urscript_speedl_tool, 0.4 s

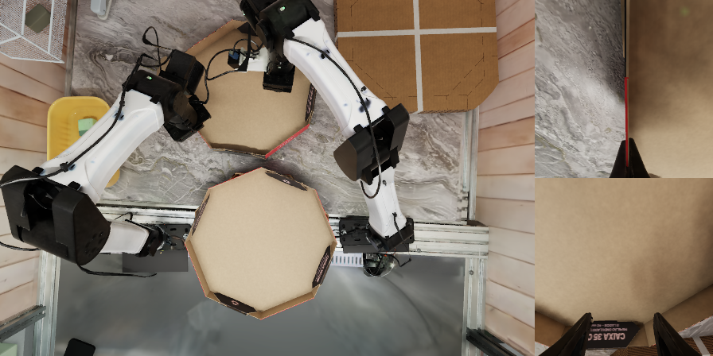R 26 659 265, 0 100 2, 12 -2 99, 60. L -192 695 149, 0 100 -2, 81 1 59, 1. Camera 739, 0 100 2, 100 0 0

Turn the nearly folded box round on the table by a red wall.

speedl(in_tool([-0.001, 0.000, 0.000, 0.00, 0.00, 0.00]), a=5) # right
rq_move(90) # right
speedl(in_tool([-0.053, 0.004, 0.006, 0.00, 0.00, -0.23]), a=5) # left
rq_move(255) # left
